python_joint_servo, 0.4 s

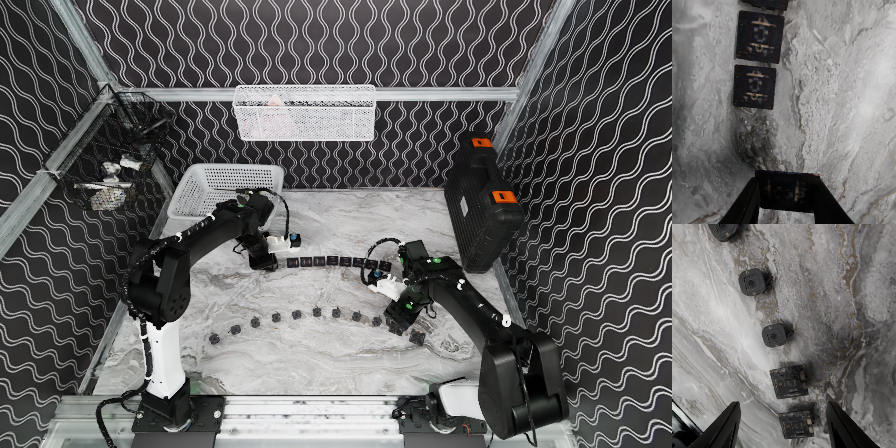R joints 15 76 50 -57 -12 -38, 216 -215 87, 5 22 -97, 80 -59 -10, 62. L joints -21 117 90 -56 10 55, 380 134 68, 6 -20 -98, -97 -24 -1, 37. Camera -125 -62 879, 63 0 -78, 0 -100 0
right.servo_j([0.254, 1.334, 0.878, -0.997, -0.205, -0.665])
right.gripper.move(0.062)
left.servo_j([-0.375, 2.037, 1.578, -0.976, 0.169, 0.966])
left.gripper.move(0.037)

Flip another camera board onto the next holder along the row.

right.servo_j([0.182, 1.316, 0.938, -0.942, -0.562, -0.491])
right.gripper.move(0.066)
left.servo_j([-0.335, 1.765, 1.294, -0.645, 0.430, 0.976])
left.gripper.move(0.032)
